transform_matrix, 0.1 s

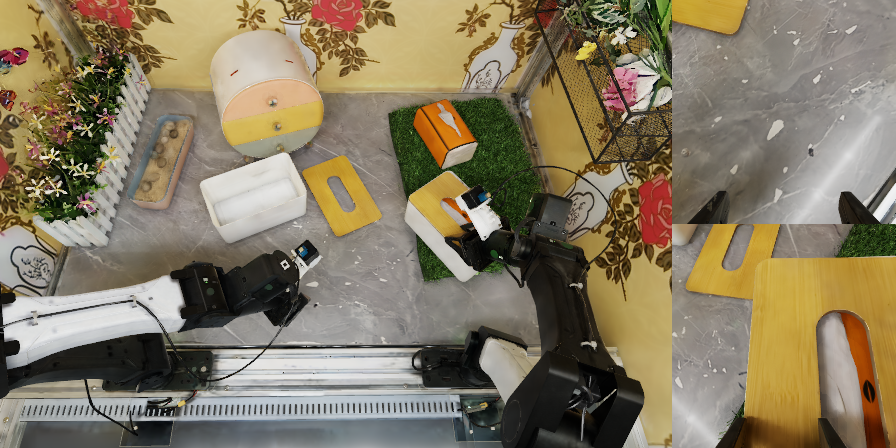R 245 -285 120, 55 46 -70, 60 -80 -5, 44. L 141 45 100, 36 -43 -83, -77 -64 0, 64. Camera -103 -20 846, 46 -2 -89, -1 -100 2
right matrix: 0.587 0.596 0.548 0.245 0.388 -0.801 0.456 -0.285 0.711 -0.055 -0.701 0.120; gripper: 0.044
left matrix: 0.533 -0.765 0.361 0.141 -0.634 -0.644 -0.429 0.045 0.561 0.000 -0.828 0.100; gripper: 0.064

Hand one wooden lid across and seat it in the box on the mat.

right matrix: 0.593 0.589 0.549 0.243 0.382 -0.806 0.452 -0.285 0.708 -0.058 -0.703 0.130; gripper: 0.030
left matrix: 0.533 -0.764 0.363 0.141 -0.633 -0.645 -0.429 0.045 0.562 -0.001 -0.827 0.100
